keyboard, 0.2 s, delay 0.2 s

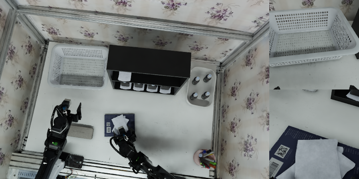R -63 1427 90, -37 46 81, 91 0 41, 82. L -317 1279 217, 16 43 89, 99 0 -17, 75. Camera 1481, 1 97 23, 100 -1 0

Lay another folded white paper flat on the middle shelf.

R> a1 r1 L> a5 f1 s2 x1
